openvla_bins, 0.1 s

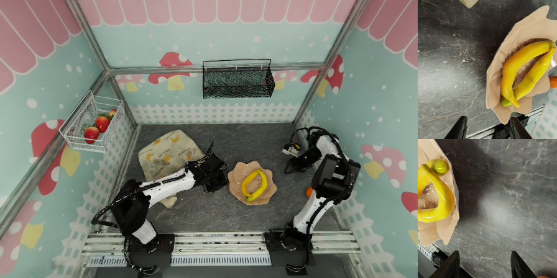R 414 166 885, -42 64 64, 83 -1 55, 51. L 71 218 830, 52 40 75, 80 -54 -27, 43. Camera 903, -1 -63 -77

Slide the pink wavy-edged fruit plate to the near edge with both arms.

125 127 129 126 127 131 120 128 128 128 128 128 128 111
